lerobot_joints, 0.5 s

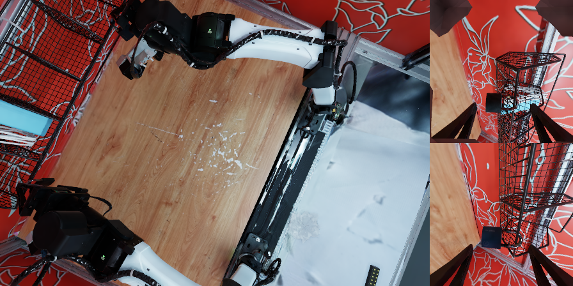R joints 19 117 118 -28 19 -81, 577 -170 304, 90 -5 -44, 44 0 90, 88. L joints -4 109 101 -12 -4 -91, 581 263 307, 94 -1 -34, 34 0 94, 89. Camera 251 39 872, 3 -7 -100, -90 -43 0
{"right_j1.pos": 19.0, "right_j2.pos": 117.5, "right_j3.pos": 118.4, "right_j4.pos": -28.3, "right_j5.pos": 19.5, "right_j6.pos": -81.2, "right_grip.pos": 99, "left_j1.pos": -4.4, "left_j2.pos": 109.5, "left_j3.pos": 100.9, "left_j4.pos": -11.5, "left_j5.pos": -3.9, "left_j6.pos": -91.5, "left_grip.pos": 100}

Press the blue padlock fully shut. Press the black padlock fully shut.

{"right_j1.pos": 18.2, "right_j2.pos": 121.5, "right_j3.pos": 122.1, "right_j4.pos": -25.9, "right_j5.pos": 18.0, "right_j6.pos": -79.9, "right_grip.pos": 100, "left_j1.pos": -4.6, "left_j2.pos": 113.5, "left_j3.pos": 104.9, "left_j4.pos": -10.9, "left_j5.pos": -4.1, "left_j6.pos": -91.6, "left_grip.pos": 100}
